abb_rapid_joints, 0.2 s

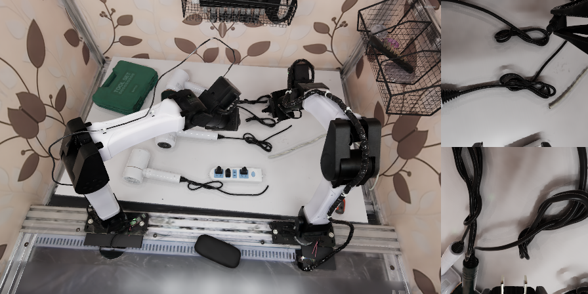R joints 8 104 76 -35 -18 78, 424 -197 105, 39 36 -85, -81 -31 -50, 27. L joints -53 102 89 -41 -5 -45, 302 -55 191, 43 -41 -81, -18 -91 36, 38. Camera -131 -35 833, 47 2 -88, 5 -100 1
T_ROB_R: MoveAbsJ [7.8,104.0,75.9,-34.9,-17.8,77.7], vmax, fine, tool0;
T_ROB_R: g_MoveTo 26.9;
T_ROB_L: MoveAbsJ [-52.7,101.8,89.1,-41.2,-4.8,-44.6], vmax, fine, tool0;
T_ROB_L: g_MoveTo 37.7;

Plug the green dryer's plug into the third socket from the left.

T_ROB_R: MoveAbsJ [9.0,97.1,64.9,-22.3,-37.1,90.8], vmax, fine, tool0;
T_ROB_R: g_MoveTo 16.2;
T_ROB_L: g_MoveTo 38.1;
